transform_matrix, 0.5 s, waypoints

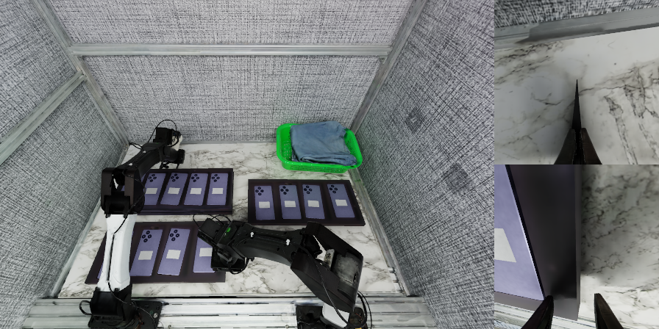R 138 22 34, -9 20 -97, 2 -98 -21, 38. L 634 291 19, 57 -7 -82, -12 -99 0, 6. Camera -47 -58 800, 64 2 -77, 3 -100 0
right matrix: 0.996 0.022 -0.092 0.138 0.040 -0.978 0.203 0.022 -0.086 -0.206 -0.975 0.034; gripper: 0.038
left matrix: 0.813 -0.122 0.569 0.634 -0.102 -0.992 -0.067 0.291 0.573 -0.004 -0.819 0.019; gripper: 0.006

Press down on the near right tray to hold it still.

right matrix: 0.996 0.025 -0.085 0.138 0.043 -0.976 0.213 0.022 -0.077 -0.216 -0.973 0.034; gripper: 0.039
left matrix: 0.812 -0.118 0.571 0.637 -0.100 -0.993 -0.062 0.291 0.574 -0.007 -0.819 0.014; gripper: 0.028
